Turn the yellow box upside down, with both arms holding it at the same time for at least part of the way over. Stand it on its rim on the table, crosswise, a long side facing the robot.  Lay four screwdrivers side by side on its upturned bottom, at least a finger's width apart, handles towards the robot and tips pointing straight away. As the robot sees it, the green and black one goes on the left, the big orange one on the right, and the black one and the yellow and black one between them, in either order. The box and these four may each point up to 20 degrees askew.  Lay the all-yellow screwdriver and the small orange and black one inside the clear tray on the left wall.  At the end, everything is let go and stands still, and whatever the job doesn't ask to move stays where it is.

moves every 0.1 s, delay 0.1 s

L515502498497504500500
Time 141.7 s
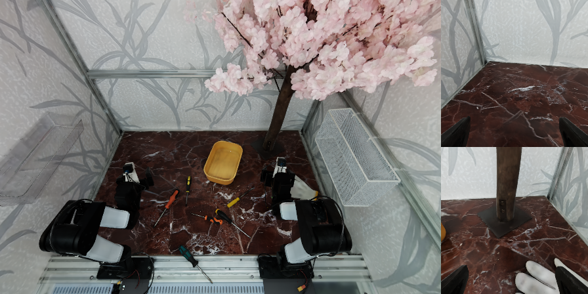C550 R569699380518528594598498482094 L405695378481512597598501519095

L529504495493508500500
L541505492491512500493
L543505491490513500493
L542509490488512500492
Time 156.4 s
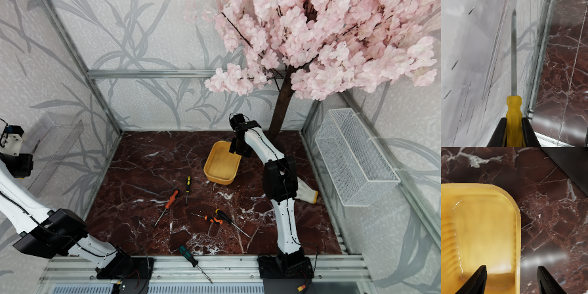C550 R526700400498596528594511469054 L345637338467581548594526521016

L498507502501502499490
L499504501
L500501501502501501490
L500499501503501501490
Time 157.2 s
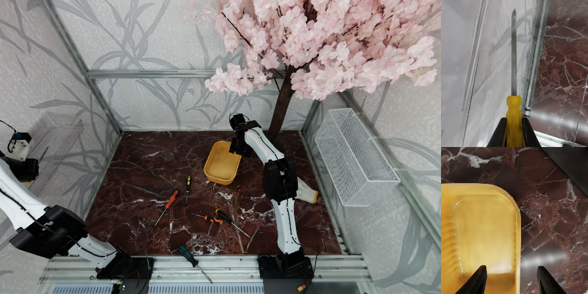C550 R526700400498596528594511469054 L344646338473586544596521518016

L502491499504500503490
L502490499504500503490
L504490498503500502490
L504490498503500502490
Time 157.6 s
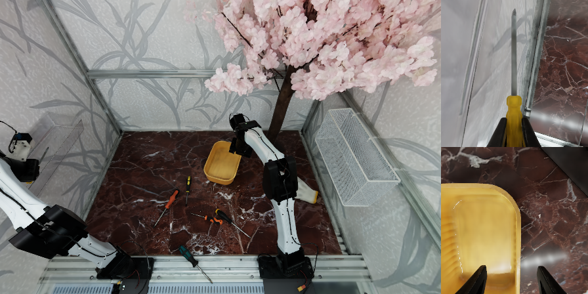C550 R526700400498596528594511469054 L343646339473585545596521518016

L504489498503500502490
L504489498503500502490
L504490498503500502490
L504490498503500502490
L503492498
L501496499
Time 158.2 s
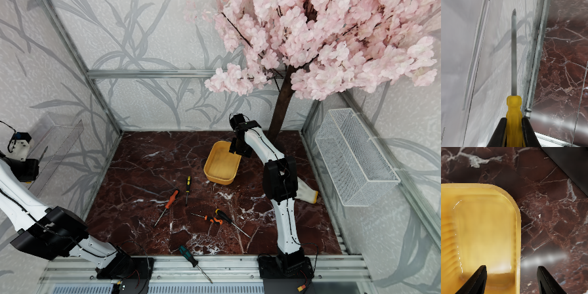C550 R526700400498596528594511469054 L345644338471584547596523518016

hold
hold
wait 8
L499500501500500500514
L499500501500500500512
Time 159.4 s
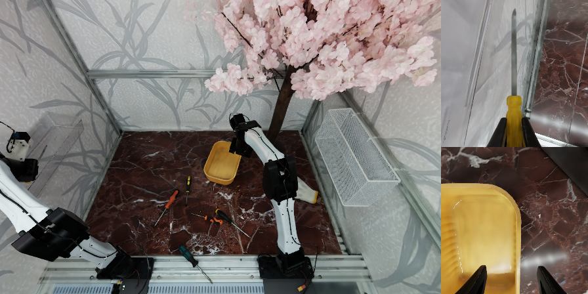C550 R526700400498596528594511469054 L345643338471583547596523518017

L499500501500500500510
hold
L499502501
L499502501
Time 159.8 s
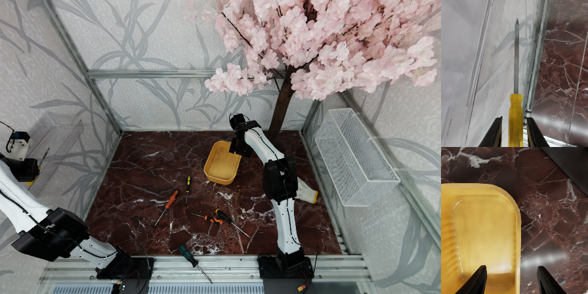C550 R526700400498596528594511469054 L345643338471583547596523518027

R499509500 L499487501503500503500
R499518500 L499471502506500507500
R498527500 L500458502509500510500
R499526498 L502466500507500508500
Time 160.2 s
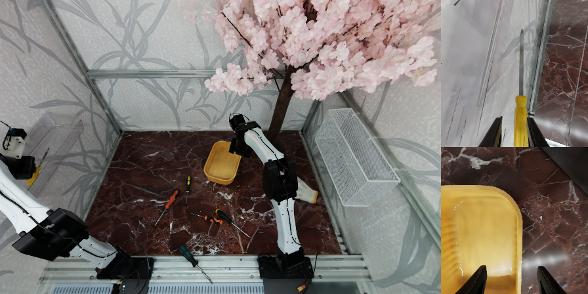C550 R526703401498596528594511469054 L343635339465578552594529520027

R498522499 L504472498506500506500
R498520500 L505478498505500504500
R499520499 L505478497505500505500
R499518499 L505481498504500504500
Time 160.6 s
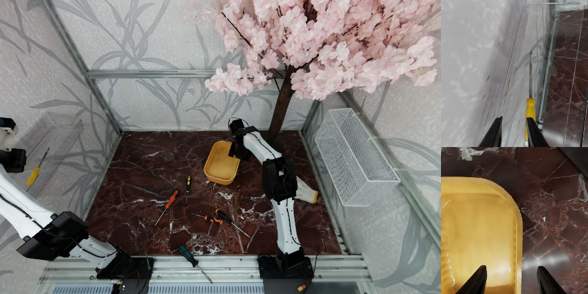C550 R526708401498596528594511469054 L343626340459571558591535521027

R499516499500501500500 L504486498503499503500
R499514498 L504486498503499502500
R500513497 L504490498502499501500
R500513497 L503492498502499501500
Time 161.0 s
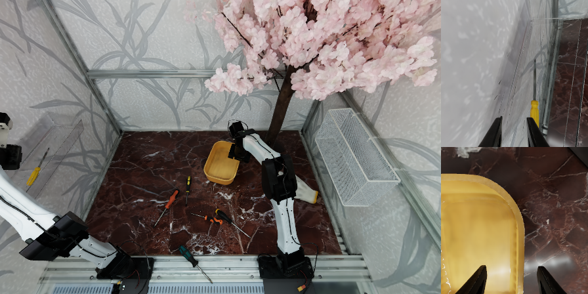C550 R525711401498596529594512469054 L344620340455566561589539523027

R501511497 L503498499
R501513496 L503500499
R501515495 L503499499
R501516495 L503499499
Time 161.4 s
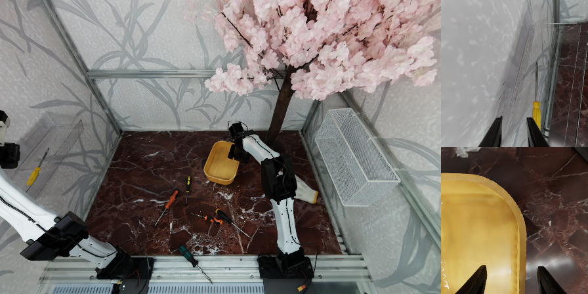C550 R525713401498595530594512469054 L344617340454563562588541524027

R501514495 L502502499
R501510496 L502505499
R501507496 L503506499
R501507496 L503505499
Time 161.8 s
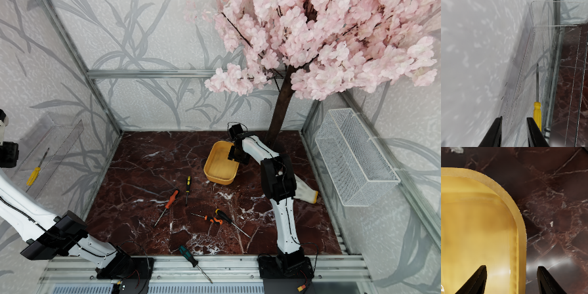C550 R525715401498595530594512469054 L344617340454563562588541524027

R501507495 L503505499
R501507495 L502505499
R501506495 L502504499
R501503497 L501503500
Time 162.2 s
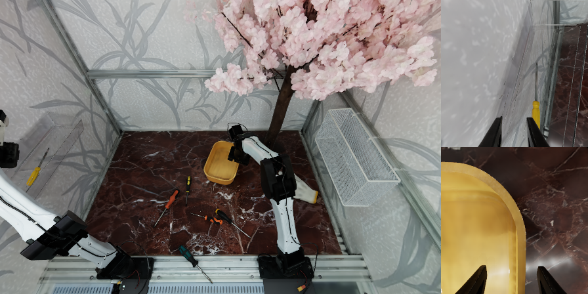C550 R525716401498596529594512469054 L344618339454564562588540524027

hold
hold
hold
hold
R501500500500500500460
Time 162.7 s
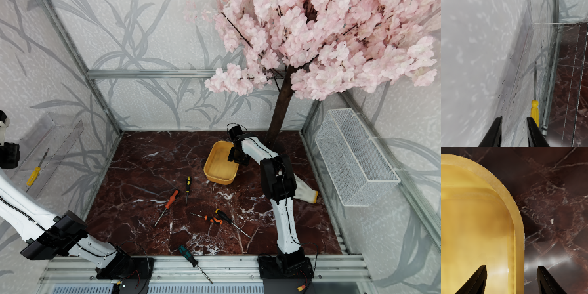C550 R525716400498596528594511468054 L344618339455565561589539524027

R501499501500500500460
R501499501500500500464
R500499501500500500485
hold
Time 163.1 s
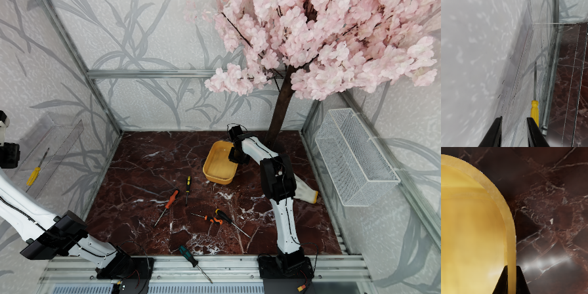C550 R525716400498596528594511468004 L344618339455565561589539524027

hold
hold
R497485498501501501497 L508502503502502498505
R492471496502502503496 L517505506504505495505
R488458495504503504497 L524504509506507492500
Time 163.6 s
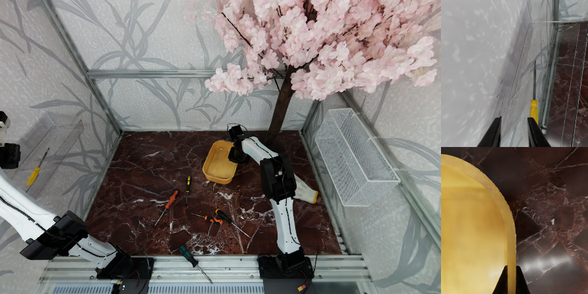C550 R524716400498596528594512468004 L345621339457567560590536524031

R488456496504503504497 L523497511508507495500
R481446495508504508497 L525495512509508494505
R476437496511505511497 L527498513508508493505
R471431494513506513497 L528498514509509491500
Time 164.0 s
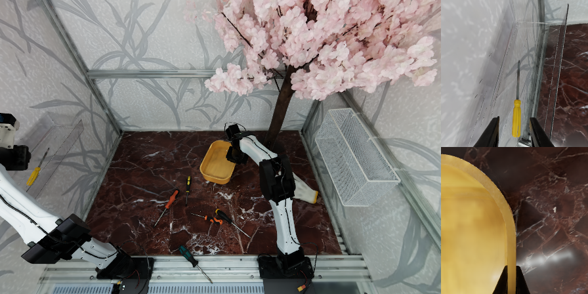C550 R521710397497596528593513465003 L352623341466568565594528520036

R474440495511505512497 L524498513508508493500
R474445494510505514497 L525498512508508492506
R473447492509506515497 L528499513507508491506
R470443491509506517497 L530499514508509490500
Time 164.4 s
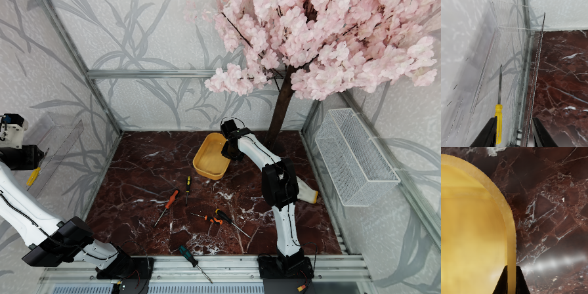C550 R514699396492593535590522461003 L359625344476568570597518515041

R473445492509505515497 L525498512507507492500
R471442493510504516500 L526498511507507492505
R470441493510504517500 L527497512507508491505
R467436492510505519500 L530498513507509490500
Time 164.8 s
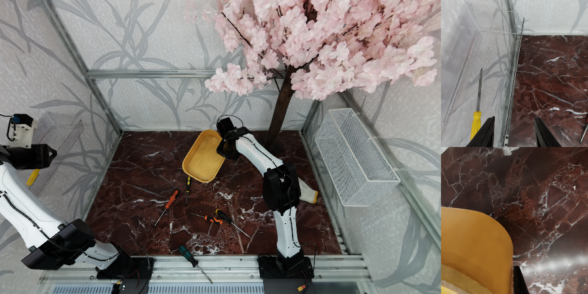C550 R507691393486591539585531458002 L366627347487567573599508510045

R472439494510504518498 L525497511507507491500
R471435493510504519498 L526499511506507491506
R471435492510504520498 L527498511506508490506
R468432490510504521498 L530498513506509489500
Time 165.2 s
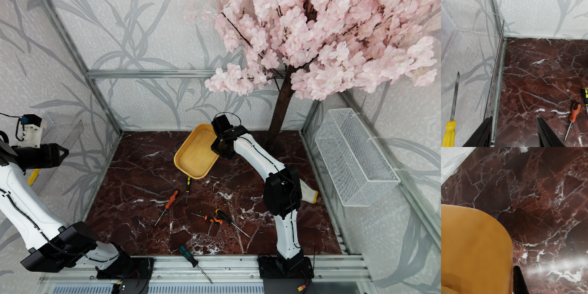C550 R499682391479587544580541455002 L373629350498566575600498504051

R472437491509503519498 L525497511506507491500
R478443494509502517498 L531500512505509488505
R485451497508501514498 L538501514505510485505
R491460498507501511498 L545502517505512482508
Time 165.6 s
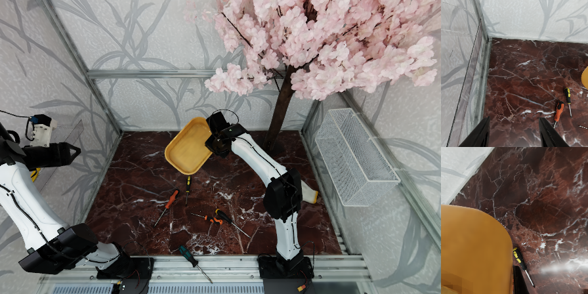C550 R493674388473584547574550454002 L382632353512565575599486497055

R492462499507500510498 L547503518504512480506
R492464498507499509498 L547502517504512479508
R492464498507498509498 L547501517503512479505
R492464498507498509498 L547501517502512478508
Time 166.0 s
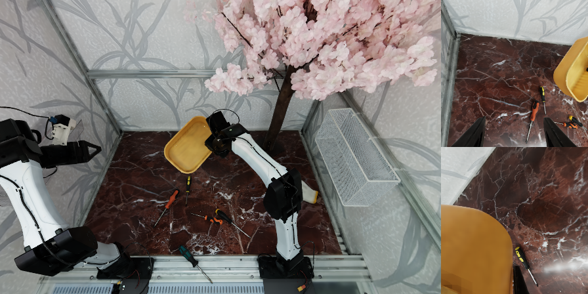C550 R493674388472584547572550453002 L396637358533562571593466486065

R493464499507498509498 L547500517501512478506
R494466499507498508498 L547501517499512478508
R495474500506499506498 L546502517498512478505
R496487502504499503498 L545504519496512478508
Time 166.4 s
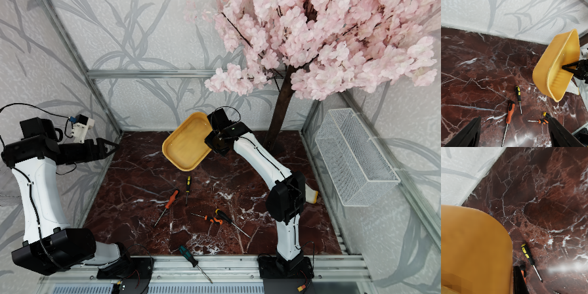C550 R492665388467579551570557457002 L411639362553556564582448477074

R496500503 L544506519494512477506
R498507503 L544506520493512477508
R499508503 L544506519493512478505
R500508502 L531501513496508483500
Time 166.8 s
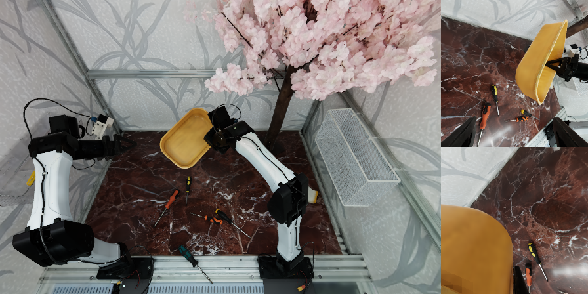C550 R491663388465577553569560458002 L423642366568550554569433475083

R500508502 L528500512496507485506
R500508502 L526498511496507486506
R500508502 L527500511495508486500
R500508501 L522501509496507488500
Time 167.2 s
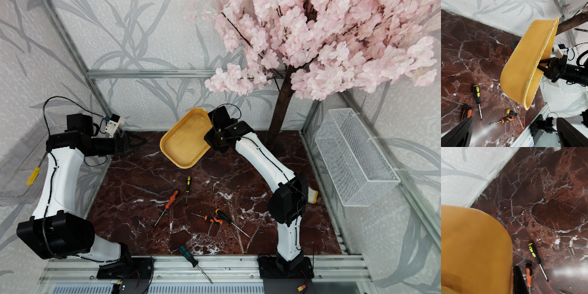C550 R491663388465577553569559458002 L433644369578543545557422475089

R500506501 L518501507496506490505
R500503500 L516499506497506491505
L516499505497506492500
L515499505498505492500
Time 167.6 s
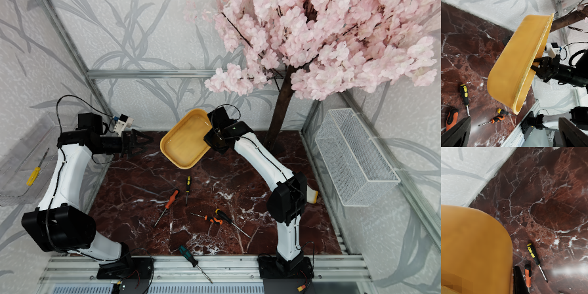C550 R491665388466578552569559458002 L438645371583540539551417478094

L513497504499505493500
L513497504499505493500
L513499504498505493500
L512499504498505493500
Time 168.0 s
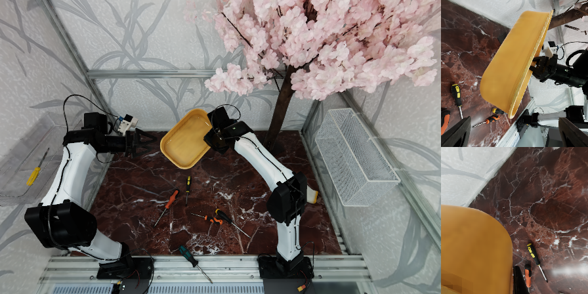C550 R491665388465578552569559458002 L440646372585538537548415478094

L509498503499504494500
L506497502500503495500
L505496501501503496500
L504497501501503496500
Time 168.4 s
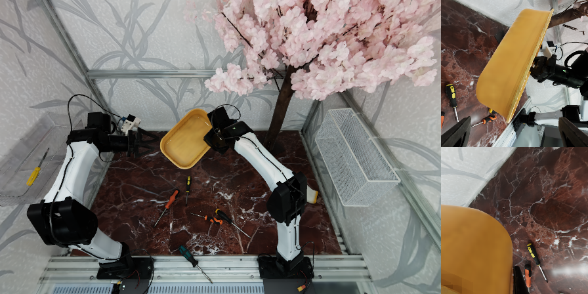C550 R491665388466578552569559458002 L442646372586537535545413479094

L504497501501503497500
L504498501501503497500
L504498501501502497500
L503497500
